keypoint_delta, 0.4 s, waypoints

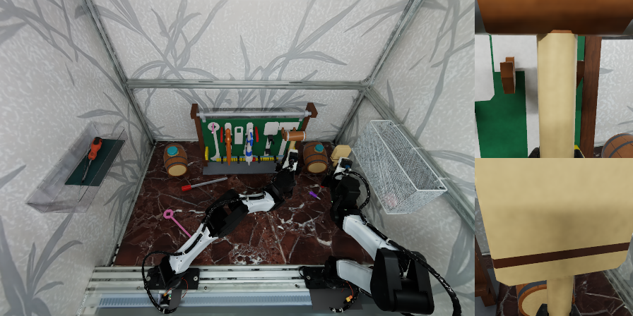R 421 666 497, 22 13 97, 98 1 -22, 14. L 238 639 561, 21 -23 95, 98 -1 -21, 19. Camera 883, 1 77 64, 100 -1 0

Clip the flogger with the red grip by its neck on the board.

R500480498515470498489470504 L500499499483496503520495496
